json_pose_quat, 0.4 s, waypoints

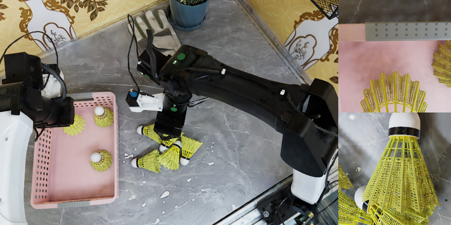R 331 -98 84, -12 26 -96, 74 -61 -26, 81. L 473 131 109, 18 -10 -98, -43 -90 2, 24. Camera 159 -3 745, 28 -16 -95, -49 -87 0
{"right": {"position": [0.331, -0.098, 0.084], "rotation": [0.146, -0.898, -0.414, 0.002], "gripper": 0.081}, "left": {"position": [0.473, 0.131, 0.109], "rotation": [0.031, 0.971, -0.216, 0.099], "gripper": 0.024}}

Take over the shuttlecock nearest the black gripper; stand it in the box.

{"right": {"position": [0.334, -0.079, 0.043], "rotation": [0.146, -0.899, -0.412, -0.033], "gripper": 0.082}, "left": {"position": [0.481, 0.128, 0.081], "rotation": [0.044, 0.965, -0.218, 0.142], "gripper": 0.019}}
